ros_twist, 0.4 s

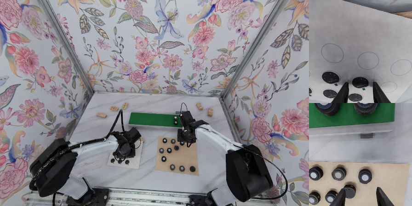R 314 -184 67, 24 7 -97, -5 -100 -9, 45. L 213 142 24, 10 1 -100, 18 -98 1, 37. Camera -44 -36 809, 65 4 -76, 6 -100 -1

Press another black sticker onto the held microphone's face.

right_twist: {linear: {x: -0.007, y: 0.000, z: -0.044}, angular: {x: -0.04, y: 0.15, z: -0.17}}
right_gripper: {position: 0.045}
left_twist: {linear: {x: -0.001, y: -0.001, z: -0.004}, angular: {x: 0.00, y: 0.00, z: 0.00}}
left_gripper: {position: 0.037}
